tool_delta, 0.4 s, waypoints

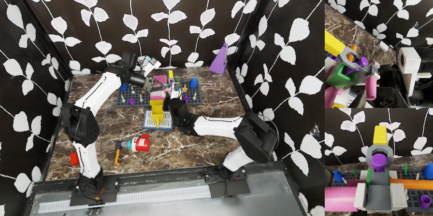R 32 671 525, -17 21 96, 97 20 13, 30. L -9 602 512, 93 37 -6, 19 -60 -78, 34. Camera 880, -1 84 55, 100 1 0

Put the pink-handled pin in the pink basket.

R500499500501500500470 L490486514502498496499
